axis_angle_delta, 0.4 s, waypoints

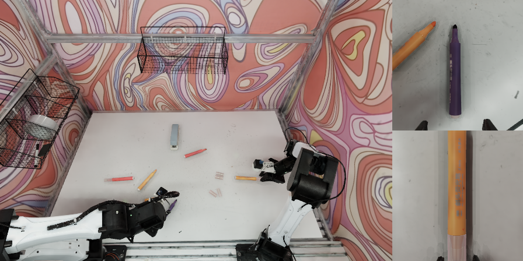R 300 -360 24, 3 50 -86, 100 -8 -1, 23. L 118 87 87, 41 -26 -88, -55 -84 -1, 41. Camera -120 -54 878, 63 -1 -77, -1 -100 0

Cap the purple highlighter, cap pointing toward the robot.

right position: -3.3 6.8 5.7; rotation: -0.13 0.00 -0.99 12.3; gripper: 2.3
left position: 0.0 0.0 0.0; rotation: 0.88 0.47 -0.10 0.1; gripper: 4.3
